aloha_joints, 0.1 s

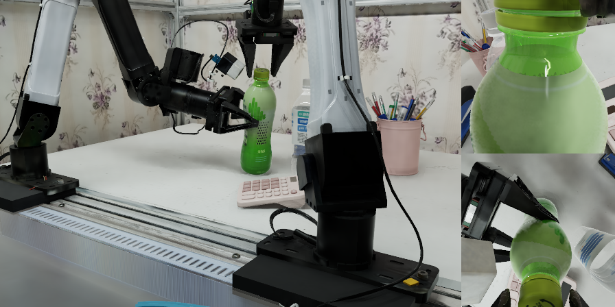R joints 43 110 112 -76 0 -3, 300 -15 218, 20 21 -96, 73 -69 1, 41. L joints -27 106 36 55 43 25, 320 10 123, 31 -93 -20, -94 -26 -24, 54. Camera -490 -482 265, 80 55 -22, 56 -83 0
[-0.471, 1.858, 0.627, 0.953, 0.759, 0.432, 0.59, 0.755, 1.918, 1.949, -1.324, -0.007, -0.054, 0.44]

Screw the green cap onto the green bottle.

[-0.471, 1.858, 0.627, 0.953, 0.759, 0.432, 0.48, 0.755, 1.903, 2.016, -1.401, -0.004, -0.056, 0.43]
